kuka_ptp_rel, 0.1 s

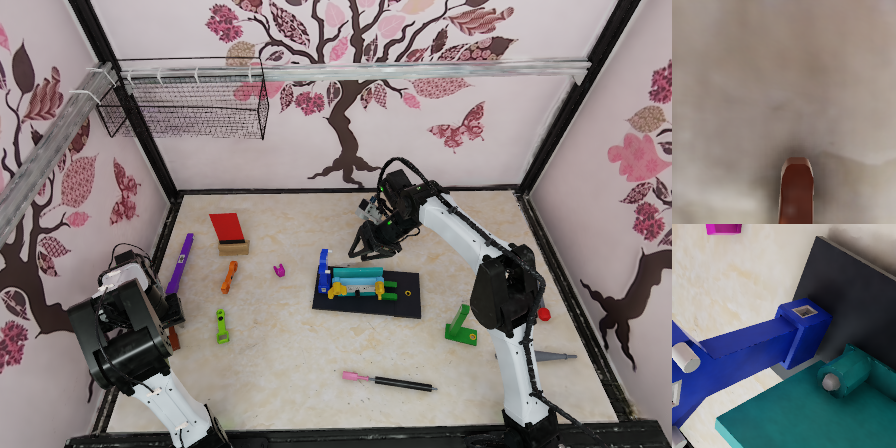R joints 24 130 120 -67 -40 14, 399 -4 142, -10 66 -74, 23 -71 -66, 41. L joints 30 107 67 -50 0 7, 278 470 18, 1 0 -100, 42 -91 0, 49. Camera -126 64 894, 64 -1 -77, -3 -100 0

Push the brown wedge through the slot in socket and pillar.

R: GRIP(40.2)
L: PTP_REL {A1 0.00, A2 0.07, A3 -0.01, A4 0.07, A5 0.00, A6 0.00}
